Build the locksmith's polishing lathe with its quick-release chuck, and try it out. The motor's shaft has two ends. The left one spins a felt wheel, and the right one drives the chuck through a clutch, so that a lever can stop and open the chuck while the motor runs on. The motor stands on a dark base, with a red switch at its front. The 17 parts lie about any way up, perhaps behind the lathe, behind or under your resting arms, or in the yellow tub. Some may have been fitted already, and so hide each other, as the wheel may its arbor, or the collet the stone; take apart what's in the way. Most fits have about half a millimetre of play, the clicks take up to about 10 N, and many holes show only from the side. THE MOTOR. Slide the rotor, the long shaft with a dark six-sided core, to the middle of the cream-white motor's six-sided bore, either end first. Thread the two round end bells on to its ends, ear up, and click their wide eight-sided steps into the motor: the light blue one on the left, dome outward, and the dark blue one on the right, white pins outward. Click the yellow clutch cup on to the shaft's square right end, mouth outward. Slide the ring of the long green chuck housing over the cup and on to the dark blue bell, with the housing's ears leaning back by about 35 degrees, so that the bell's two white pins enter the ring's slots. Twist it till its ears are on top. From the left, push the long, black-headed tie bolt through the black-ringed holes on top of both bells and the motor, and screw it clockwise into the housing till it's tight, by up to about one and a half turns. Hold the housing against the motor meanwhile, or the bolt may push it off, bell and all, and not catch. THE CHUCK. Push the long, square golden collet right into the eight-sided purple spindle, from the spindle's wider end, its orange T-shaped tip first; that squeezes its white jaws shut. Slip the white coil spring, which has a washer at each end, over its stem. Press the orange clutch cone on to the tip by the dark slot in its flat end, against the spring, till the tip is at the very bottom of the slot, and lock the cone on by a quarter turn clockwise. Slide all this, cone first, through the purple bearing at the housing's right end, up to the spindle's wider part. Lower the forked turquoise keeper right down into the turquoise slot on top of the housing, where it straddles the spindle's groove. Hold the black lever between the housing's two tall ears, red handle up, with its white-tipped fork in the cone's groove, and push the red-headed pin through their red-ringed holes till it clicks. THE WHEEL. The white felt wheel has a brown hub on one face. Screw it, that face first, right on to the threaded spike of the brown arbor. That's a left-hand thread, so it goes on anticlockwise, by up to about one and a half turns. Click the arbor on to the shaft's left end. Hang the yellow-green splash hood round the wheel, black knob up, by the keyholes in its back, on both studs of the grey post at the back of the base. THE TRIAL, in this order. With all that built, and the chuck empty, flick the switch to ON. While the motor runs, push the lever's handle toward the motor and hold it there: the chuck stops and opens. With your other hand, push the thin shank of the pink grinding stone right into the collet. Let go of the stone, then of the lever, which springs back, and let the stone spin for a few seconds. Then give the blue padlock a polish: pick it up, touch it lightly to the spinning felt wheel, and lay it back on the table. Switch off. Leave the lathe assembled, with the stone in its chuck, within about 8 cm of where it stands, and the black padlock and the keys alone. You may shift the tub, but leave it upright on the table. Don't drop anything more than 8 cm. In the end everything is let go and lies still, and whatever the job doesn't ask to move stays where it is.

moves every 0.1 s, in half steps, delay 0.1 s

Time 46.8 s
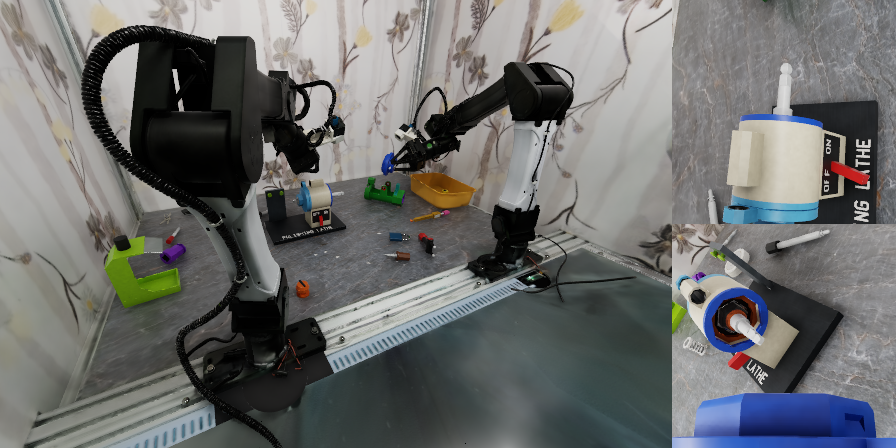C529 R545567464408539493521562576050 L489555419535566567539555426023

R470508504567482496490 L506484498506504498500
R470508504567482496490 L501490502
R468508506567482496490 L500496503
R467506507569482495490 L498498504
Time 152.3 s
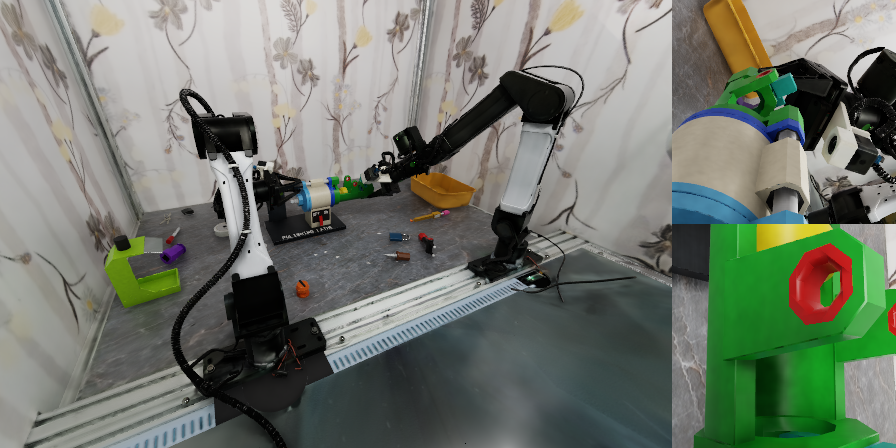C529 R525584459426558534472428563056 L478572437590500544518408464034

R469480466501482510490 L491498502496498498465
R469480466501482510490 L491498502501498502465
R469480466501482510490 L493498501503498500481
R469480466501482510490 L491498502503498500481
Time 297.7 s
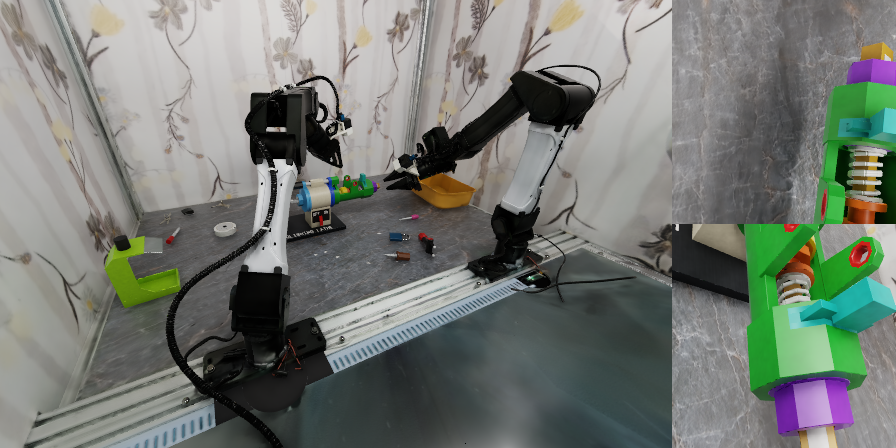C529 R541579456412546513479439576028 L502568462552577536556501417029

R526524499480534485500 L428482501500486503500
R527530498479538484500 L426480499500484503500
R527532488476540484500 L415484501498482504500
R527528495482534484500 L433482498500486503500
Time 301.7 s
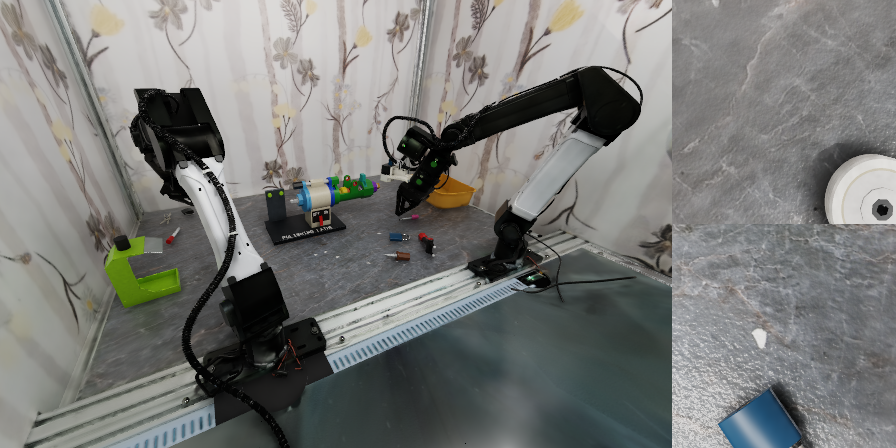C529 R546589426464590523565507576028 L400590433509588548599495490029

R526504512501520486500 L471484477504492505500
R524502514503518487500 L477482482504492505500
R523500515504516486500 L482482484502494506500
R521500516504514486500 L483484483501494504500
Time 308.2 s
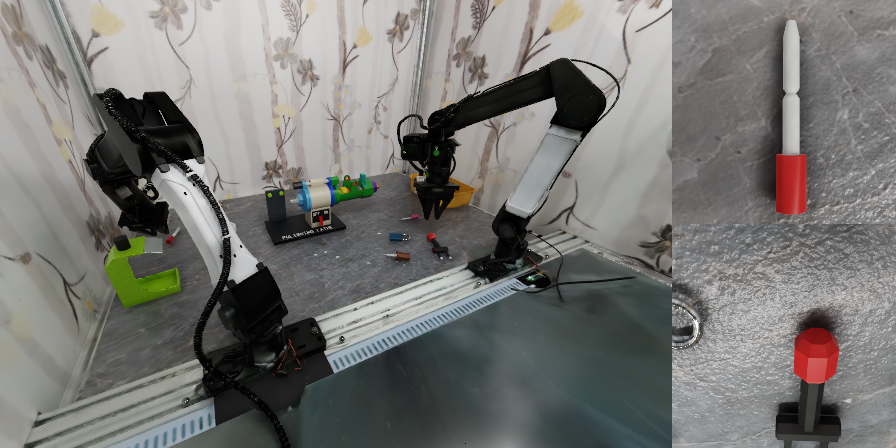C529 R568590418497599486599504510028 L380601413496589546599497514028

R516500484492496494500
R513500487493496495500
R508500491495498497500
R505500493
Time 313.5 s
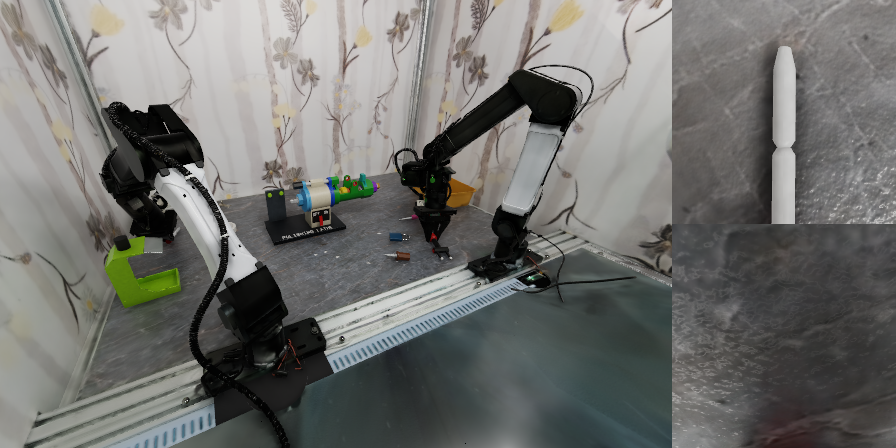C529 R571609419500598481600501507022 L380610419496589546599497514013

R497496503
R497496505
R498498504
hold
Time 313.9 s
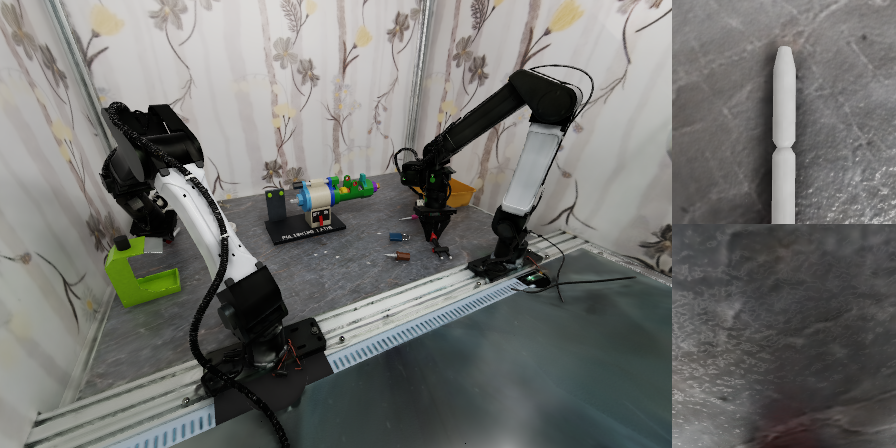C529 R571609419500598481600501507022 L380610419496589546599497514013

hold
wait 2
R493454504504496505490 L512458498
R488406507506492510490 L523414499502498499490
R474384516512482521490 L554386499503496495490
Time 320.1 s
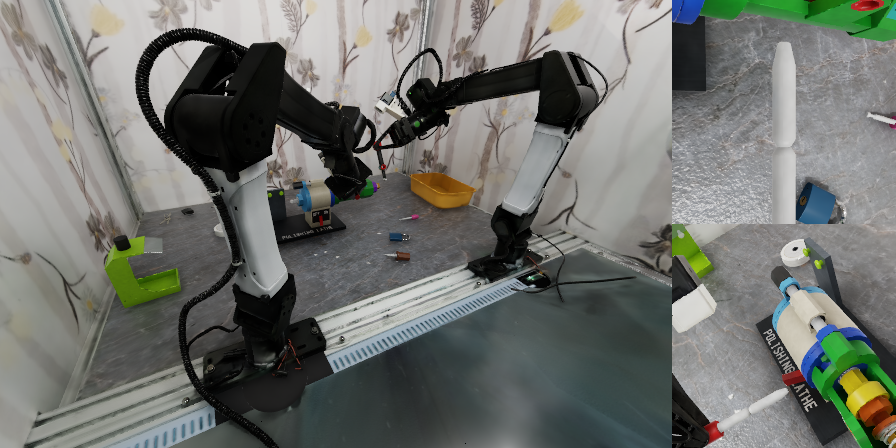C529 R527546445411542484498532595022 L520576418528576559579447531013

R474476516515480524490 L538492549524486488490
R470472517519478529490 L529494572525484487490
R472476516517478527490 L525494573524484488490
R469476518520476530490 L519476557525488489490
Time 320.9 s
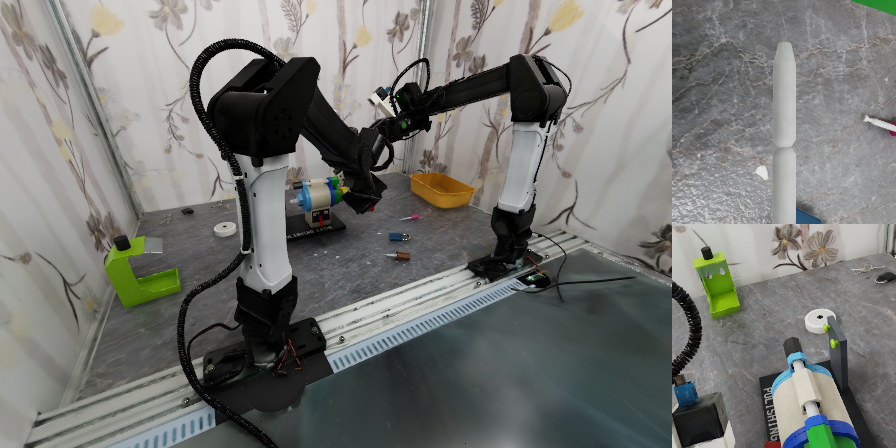C529 R517541452408522468471513595022 L527585424527575560575444535013

R480508507517478527490 L503442531525492492490
R486512502514484520490 L502446527523494494490
R489516499509488514490 L502452522518496493490
R492524499505490509490 L503462513513498494490
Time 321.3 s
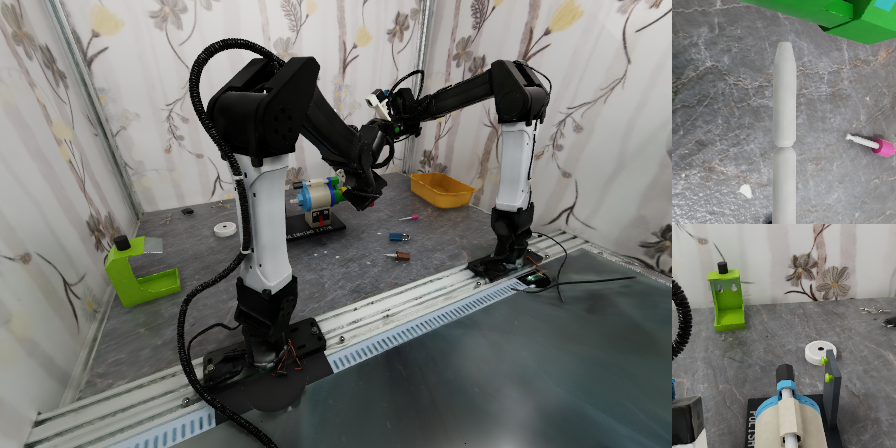C529 R514541453408515463463502593022 L527582427527571566574441533013

R493530501501492507490 L504474507507500496490
R494532499499492506490 L501490502
R494536499498492504490
R496532498497494503490 L500504497
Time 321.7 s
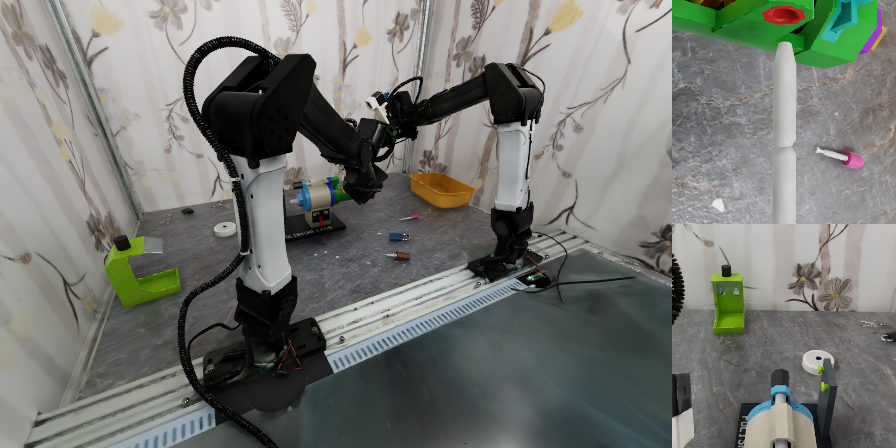C529 R513543454409511460459496591022 L527578428528566570572438530013

R497528497 L500504497
R499524496 L500506497
R501522494495498497490 L500504497
R501524494493498495490 L500504497
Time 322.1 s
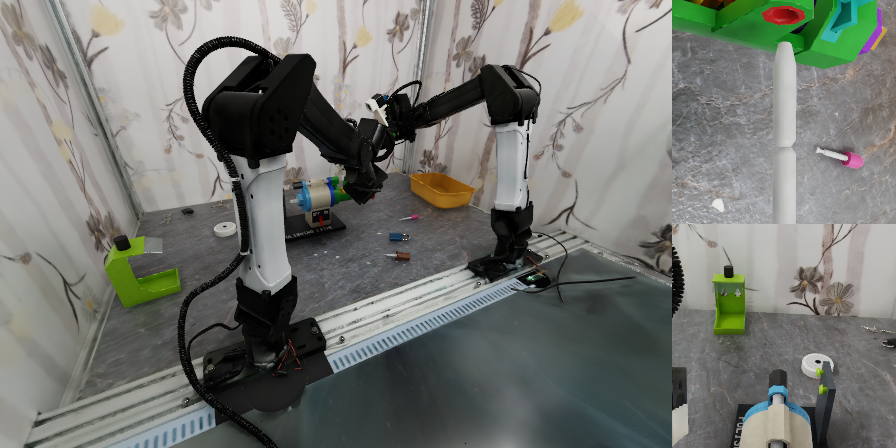C529 R513543454410510459458494591022 L527578428528566570572438530013

R501524494493500495490 L500504497
R501522494492500496490 L500504497
R499516496493500495490 L500504497
R499506498 L500504497
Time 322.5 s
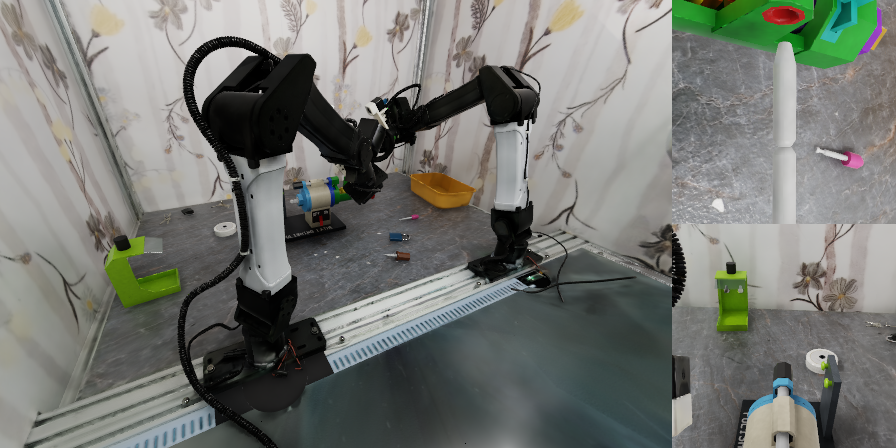C529 R513547454410511458458497591022 L527578428528566570572438531013

L500504497
R497494500 L500504497
R497492500
R497492500
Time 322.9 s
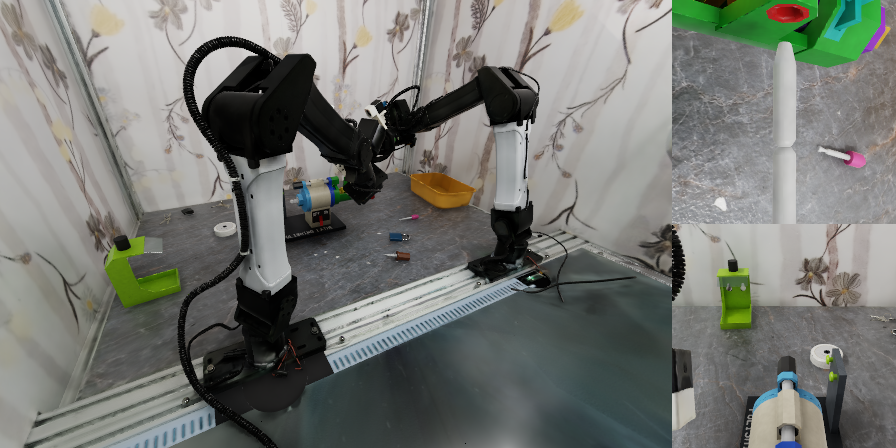C529 R513547454410511458458499591022 L527578428527567569572438531013

R497492500
R497494500
R497496500
hold
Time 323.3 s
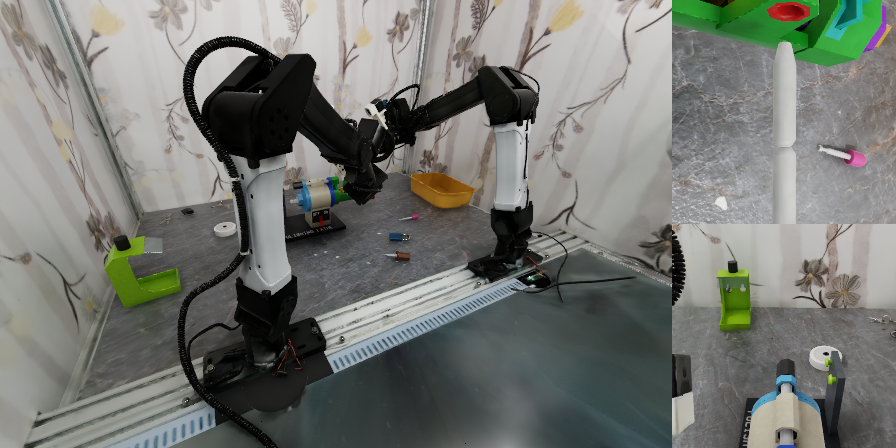C529 R513547454410511458457498590022 L527578428527567569572438531013

hold
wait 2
R497508500 L497500503496502501490
R492516499500500497490 L495498507491506502490
R492524499 L494498508491504502490
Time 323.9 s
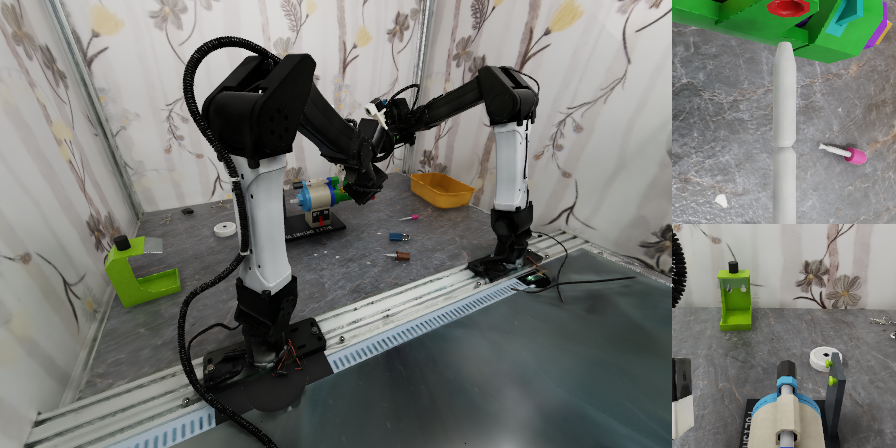C529 R513546453410511457457498590022 L528577428529568568573439530013

R494530502 L494502508494502502490
R497532505 L493516504494502505490
R499528506 L494522502494500505490
R501530504 L492518506495500504490
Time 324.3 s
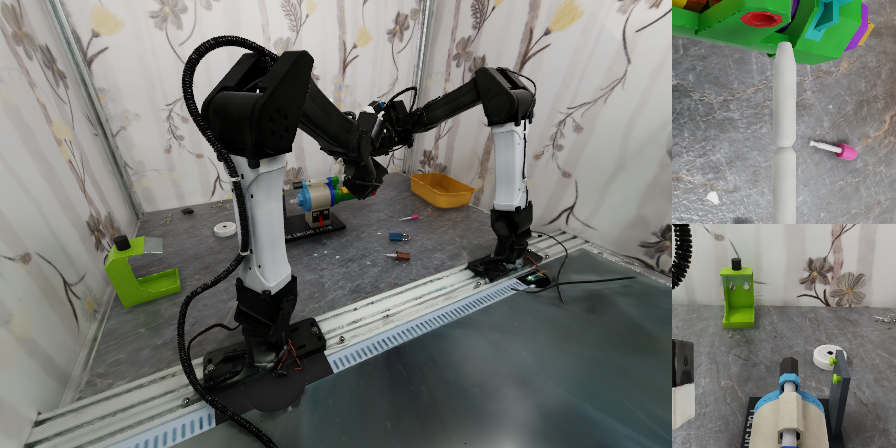C529 R512548453411511457456498590022 L528575428530568567573439530013

R501536504 L492516509
R503540503 L492516512
R503536503 L493516511
R503530503 L495518509
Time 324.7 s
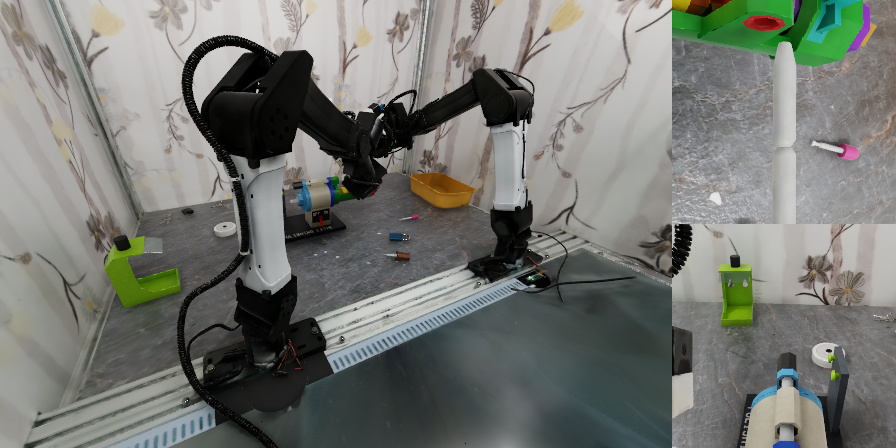C529 R512551453411511457456498590022 L527575429530568567573439530013

R503522503 L495520507
R501522502 L495520507
R501522502 L495516507
R501522502 L498508504
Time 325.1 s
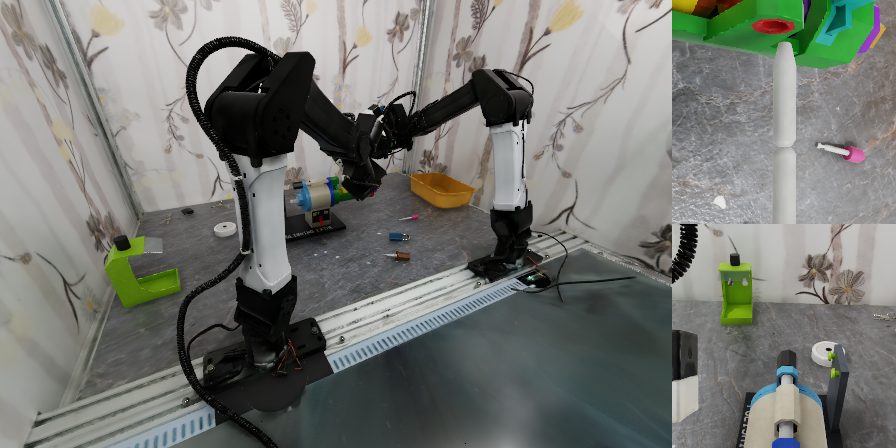C529 R512551453411511457456497590022 L527577429529570566574440531013

R501520502
R501512502
R501506502
hold
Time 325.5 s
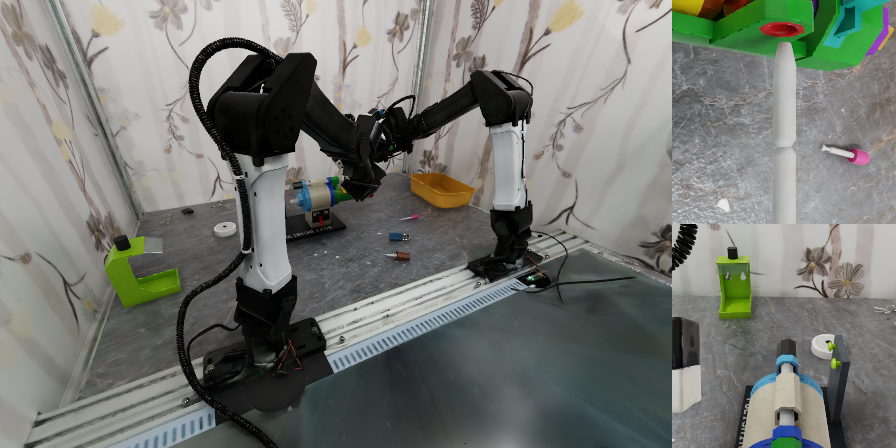C529 R512554453410512458457498590022 L527578430529570566574440531013

hold
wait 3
R501502502500500503490
R501506502
R501510502
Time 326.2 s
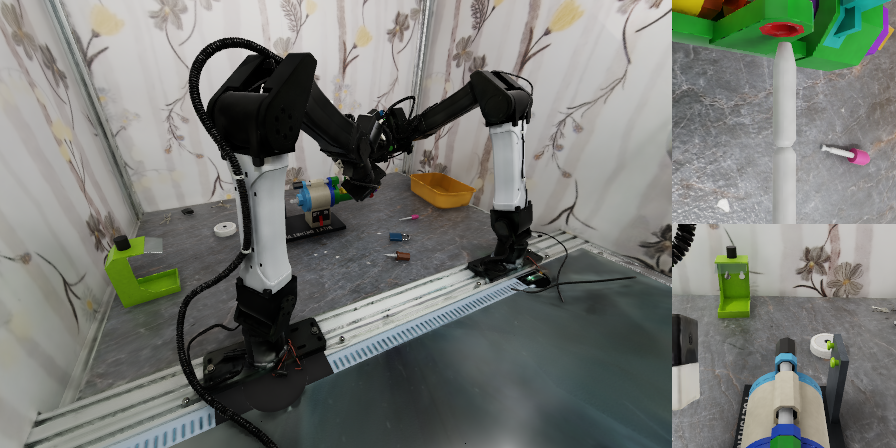C529 R512555453410512458457498590022 L527578430529570566574440531013

R500508503
R500510503
R500512503
R501514502
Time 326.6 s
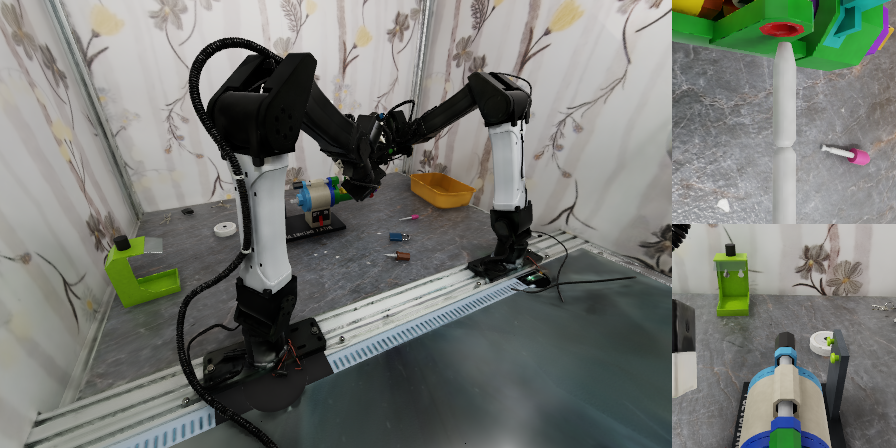C529 R512556453410511458457498590022 L527578430529570566574440531013

R501516502
R501516502
R501514502500500500490
R501508502
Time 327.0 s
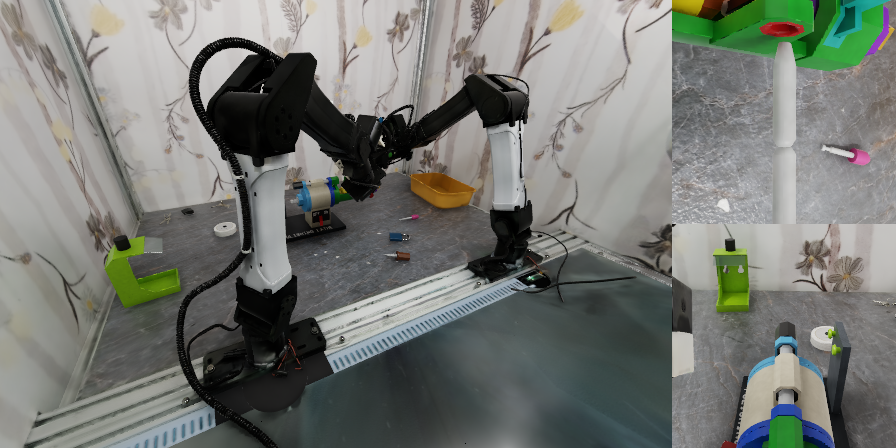C529 R512559453410512458457498590022 L527578430529570566574440531013

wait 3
L496502501498500504490
L493504501495500509490
L494502502496500508490
L494502505
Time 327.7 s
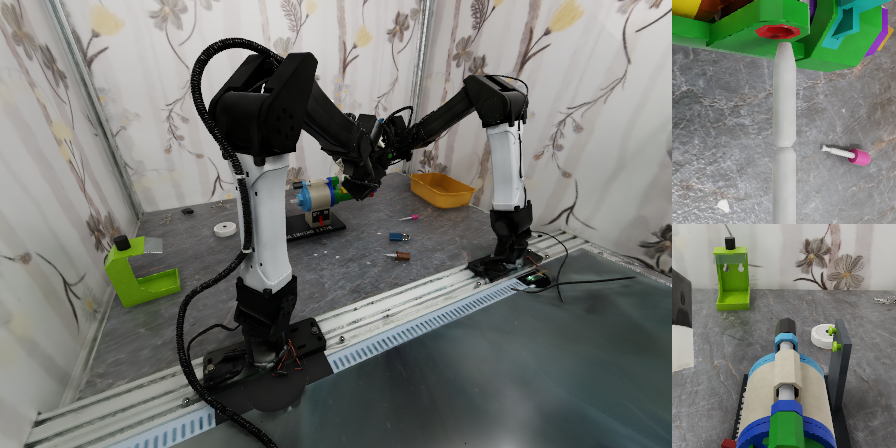C529 R512560453410512458457499590022 L527577430528570565575441531013

L491504505
L489504509
L486504512
L485502513
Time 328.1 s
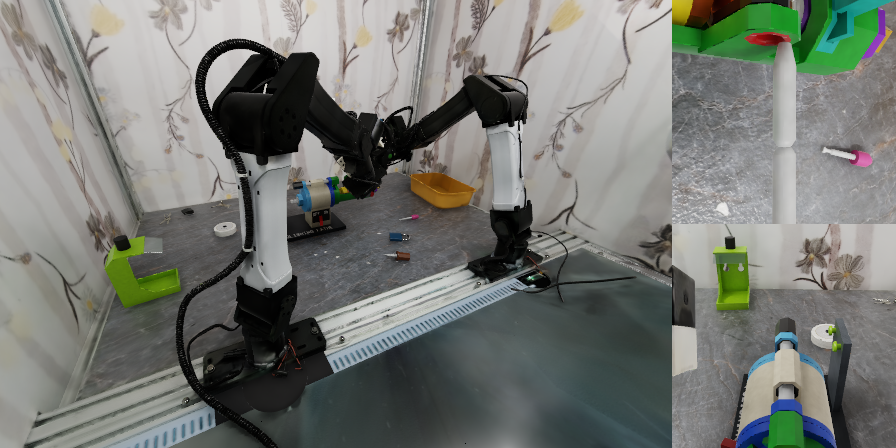C529 R512560453410512458457498590022 L527577431528571564576443531013

L483502517
L481502521
L478500526
L474498532
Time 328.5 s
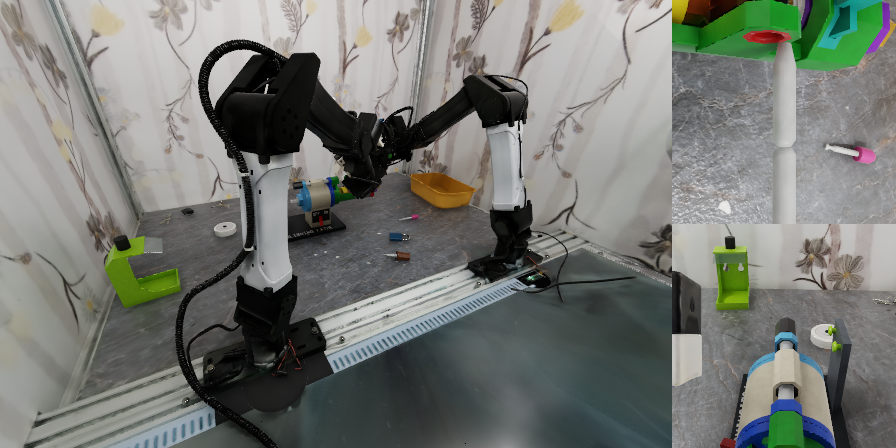C529 R512560453410512458457498590022 L527578431529573562577443531013

L473496533506494501490
L470494536507492502490
L466492541507492502490
L465492542510490502490
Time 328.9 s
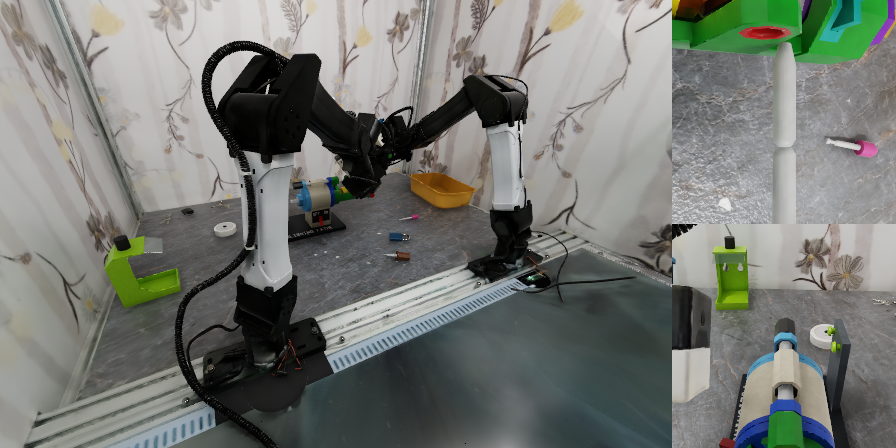C529 R512560454410512458457498590022 L528579432531574560577444530013

L463490546510488502490
L463494536508488504490
L466498528504488505490
L466500525504490505490
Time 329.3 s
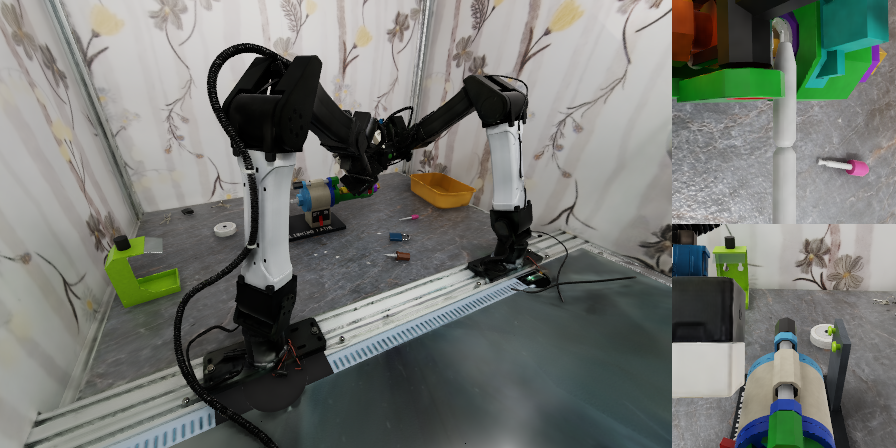C529 R512560454410512458457498590022 L526577437531572562576442529013

L466500525501490504490
L467502523501490504490
L467504523501490504490
L468506521499492506490
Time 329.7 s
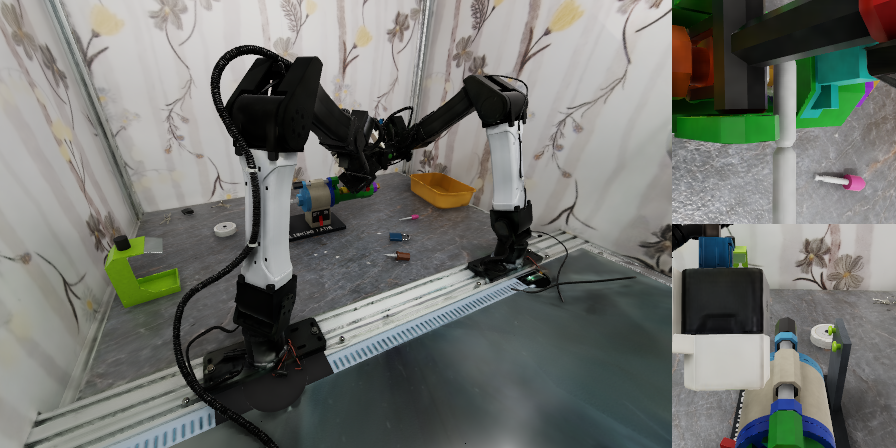C529 R512560454410512458457498590022 L525577439531571563576441529013

L467506520499492506490
L467506523498492504490
L469506518498492504490
L469508516498492504490
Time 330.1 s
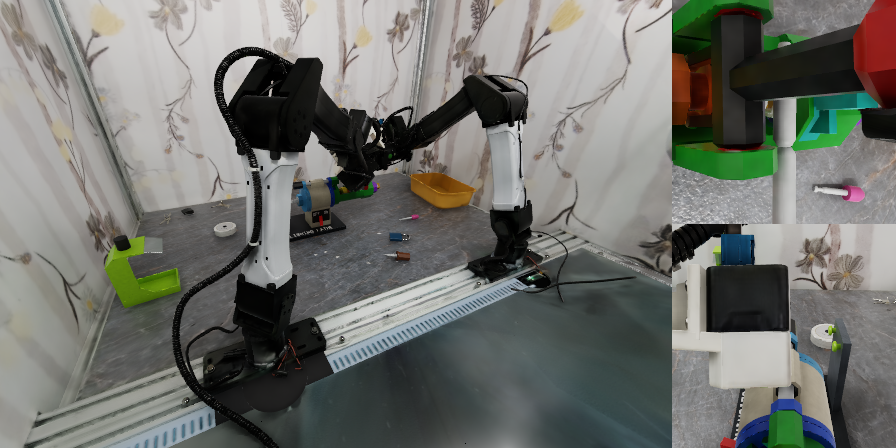C529 R512560454410512458457498590022 L524576443530570564576441529013

L469508516498492504490
L467508517498492504490
L467508520498492504490
L469510513497492505490
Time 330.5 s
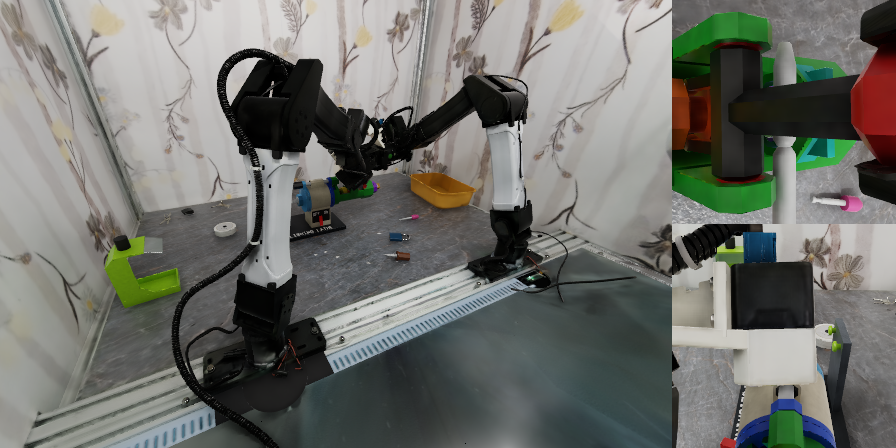C529 R512560454410512458457498590022 L523576445531570564575441529013

L472510507497492505490
L474510503497494505490
L473510502497494505490
L473510502497494505490
L473510502497492505490
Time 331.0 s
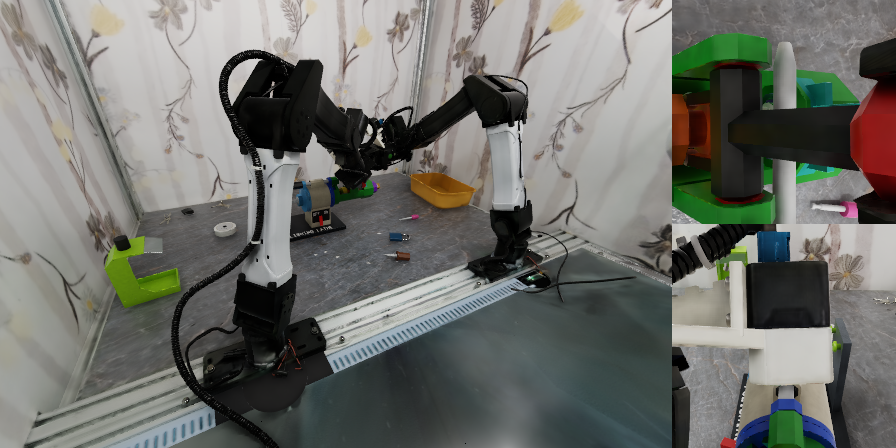C529 R512560454410512458457498590022 L523576445530570565575441529013

L476510502497492505490
L476510502497492505490
L476510502497492505490
L476510502498492504490
L495506488497494505490
L516504476497494505490
L528504456497492505490
L538504437497494505490
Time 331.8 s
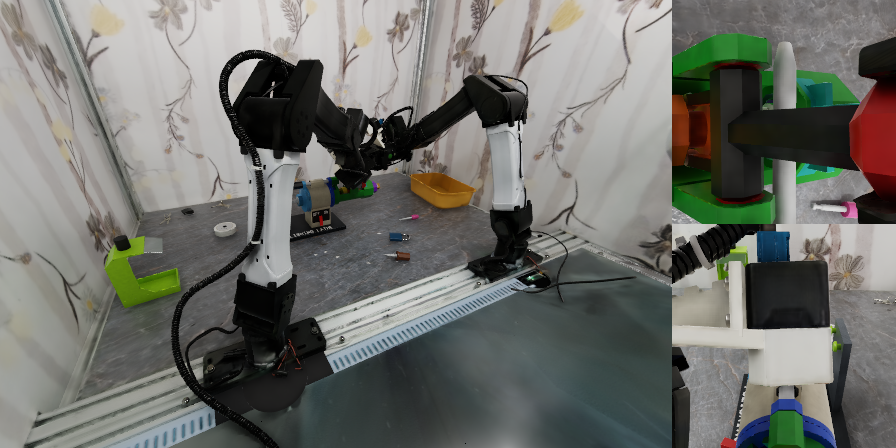C529 R512560453410512458457498590022 L523576445528570565576442530013

L541506421
L539500418
L533492431
L522488442502500493490
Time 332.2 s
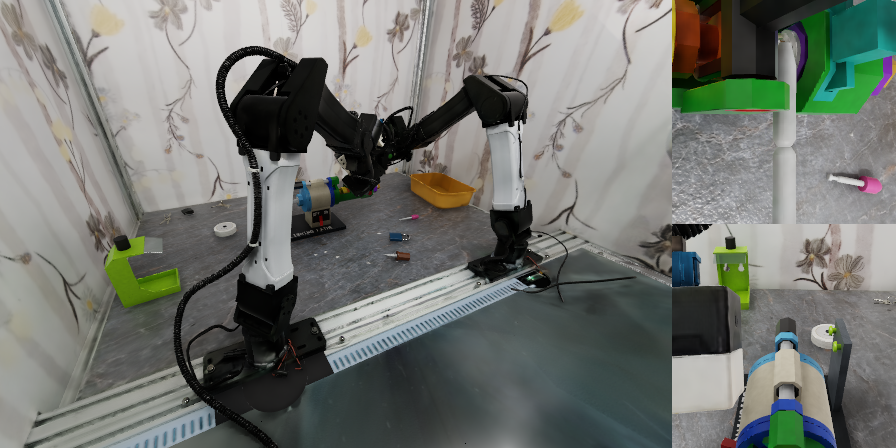C529 R512560453410512458457498590022 L527579436525573564578446532013

L515490449502500493490
L510492455502500493490
L502494465501498494490
L495494475501498494490
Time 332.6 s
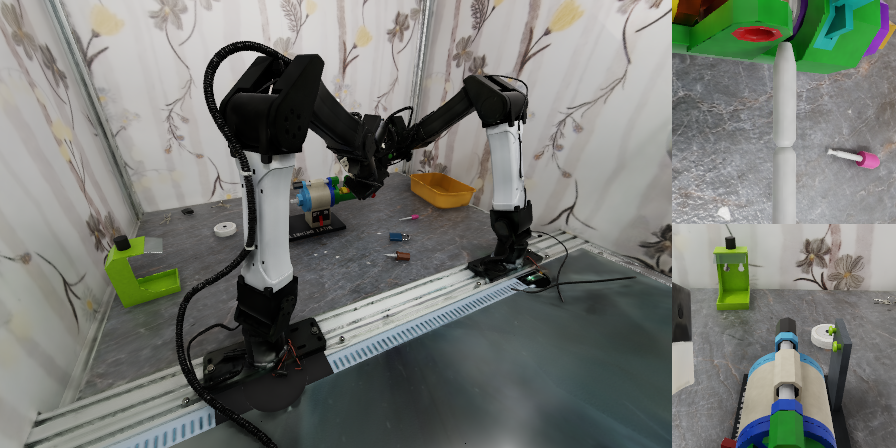C529 R512560453410512458457498590022 L527579431524573564578446533013

L500488482502500493490
L511480488505504491490
L513476494505504491490
L514476498507506489490
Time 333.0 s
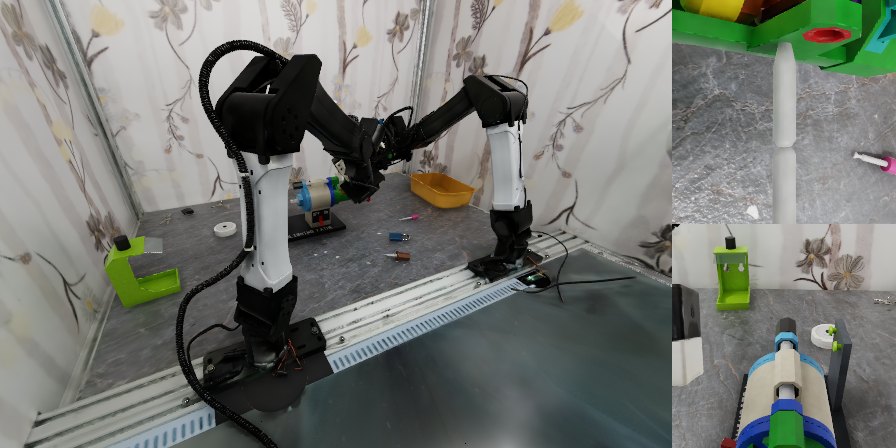C529 R512560453410512458457498590022 L524581430522575563578448535013

L513476500507506489490
L516474500508506491490
L516474500508504491490
L516474500508504491490
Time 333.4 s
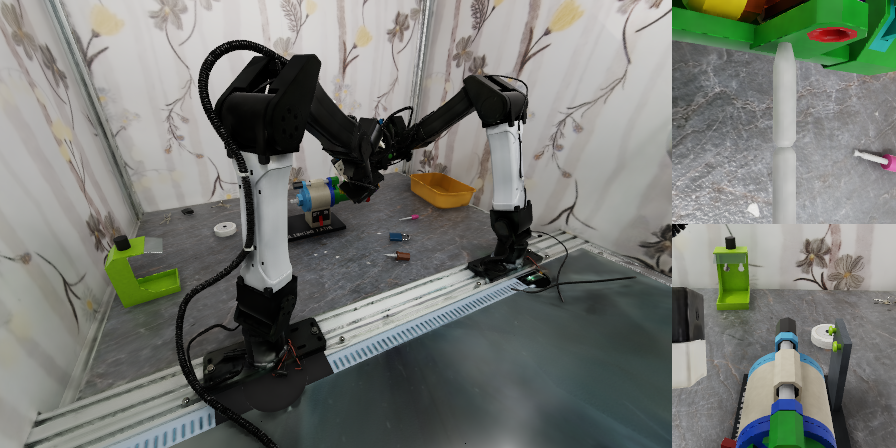C529 R512560453410512458457498590022 L524581430523575562577447535013

L516474500508504491490
L516474500509504492490
L516474500509504492490
L514476501508504494490
L514480501508504494490
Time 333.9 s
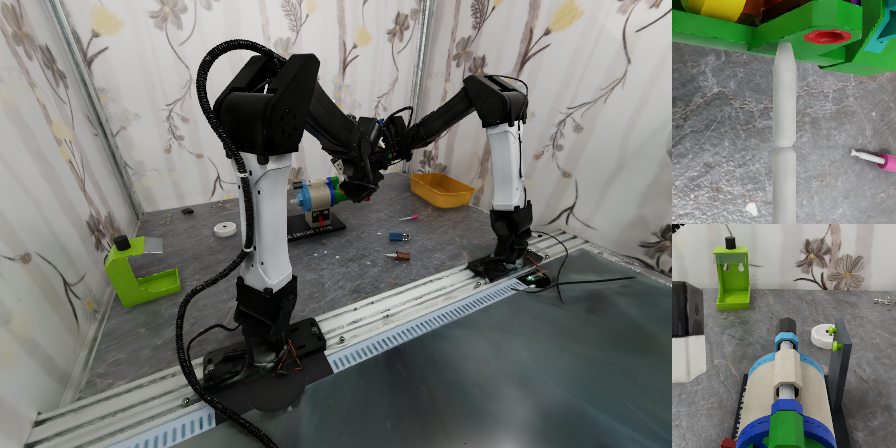C529 R512560453410512458457498590022 L524579430524574563577446534013

L514488501505504496490
L513494500
L511494501
L511494501
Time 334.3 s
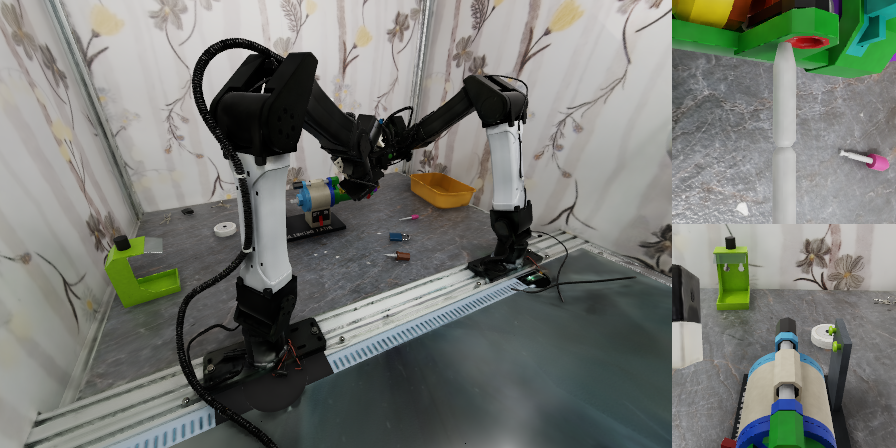C529 R512560453410512458457498590022 L525578430525573564576444533013

L508496501
L506498501
hold
hold
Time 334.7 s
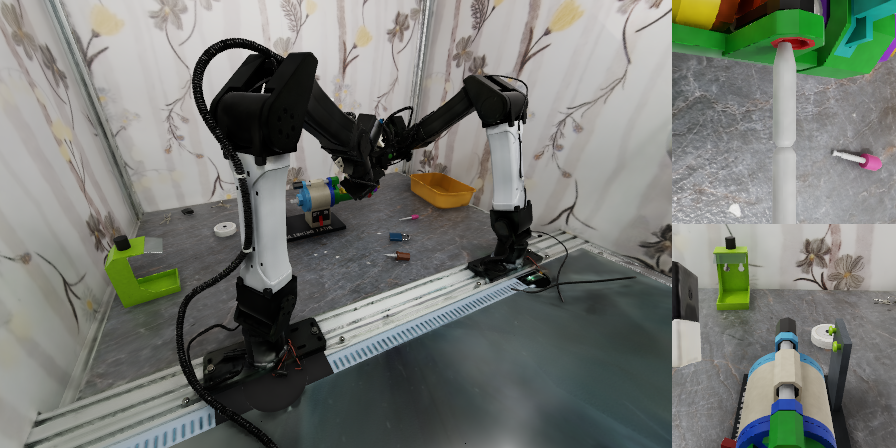C529 R512560453410512458457498590022 L526577431526571565576443532013

L499506496
L498506494
L498506494
L498506494
L499506496
L499506496
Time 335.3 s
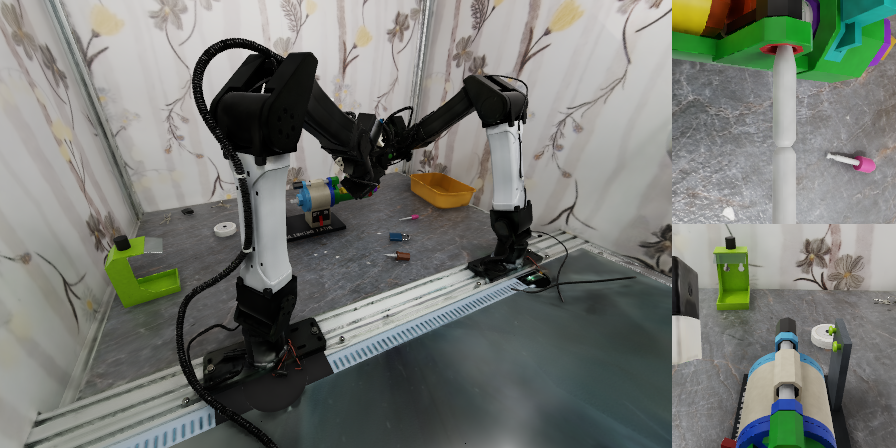C529 R512560453410512458457498590022 L526577431526571565576443532013

L499504496
hold
hold
hold
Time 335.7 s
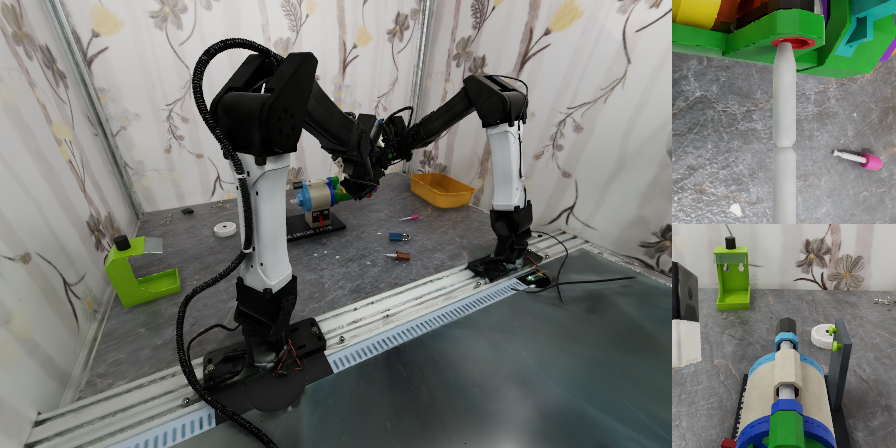C529 R512560453410512458457498590022 L525578430526572564576444532013

hold
hold
L504498505
L505496506
L504498507
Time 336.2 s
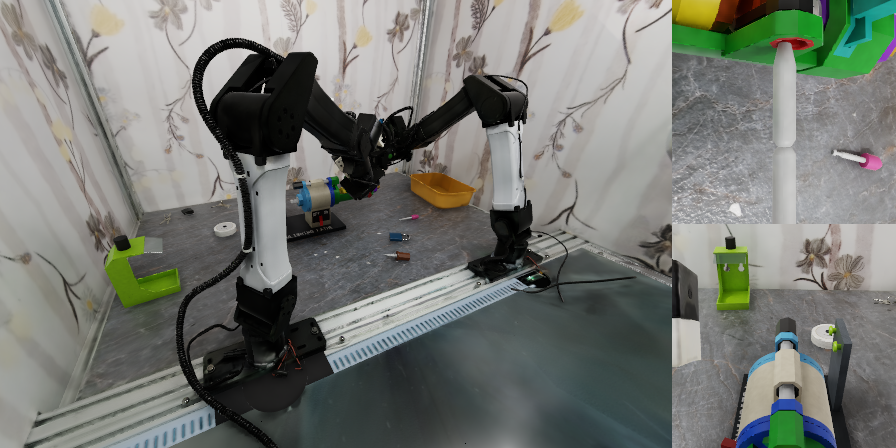C529 R512560453410512458457498590022 L525577431526572565576444532013

L504504507
L504506507
L504506507
L504506507
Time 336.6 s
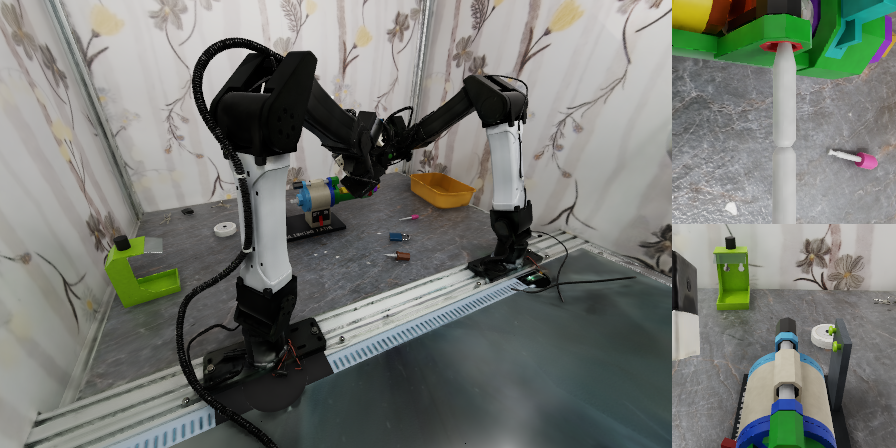C529 R512560453410512458457498590022 L526577431526572564576444532013

L502506509
L502506509
L502506506
L501504504
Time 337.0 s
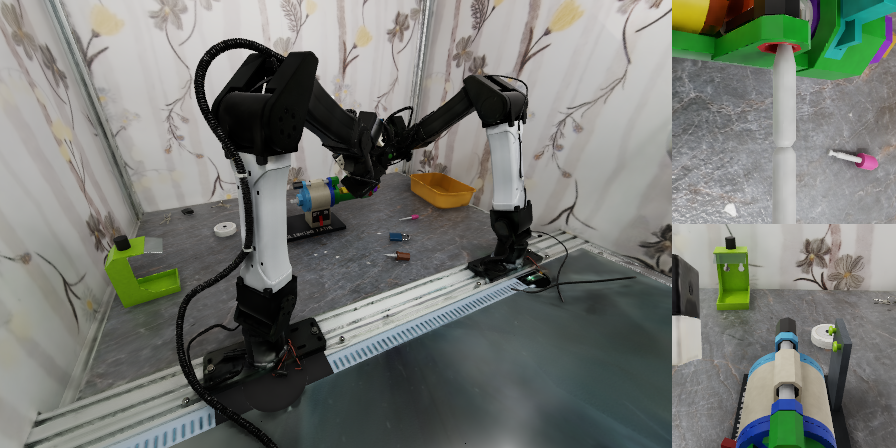C529 R512560453410512458457498590022 L526577431526572564576444532013

L500502503
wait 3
L498502504
L494502505
L494502508
L495502509
L495500512
